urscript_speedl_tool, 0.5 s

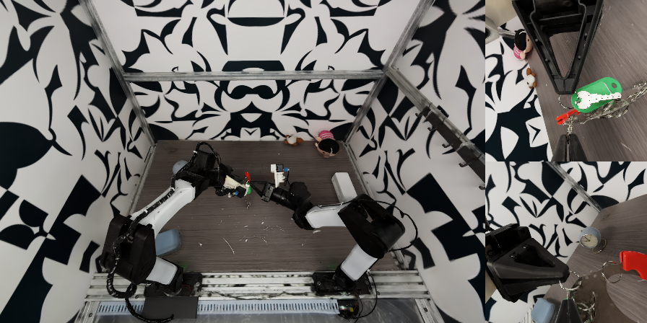R 45 687 437, -88 1 48, 32 76 57, 1. L -12 680 455, 72 58 38, -33 76 -56, 1. Camera 885, 0 78 62, 100 -1 0

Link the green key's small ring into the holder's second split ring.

speedl(in_tool([-0.003, -0.001, -0.005, 0.00, 0.00, 0.00]), a=5) # right
rq_move(255) # right
speedl(in_tool([0.003, 0.003, -0.005, 0.10, -0.24, -0.08]), a=5) # left
rq_move(255) # left
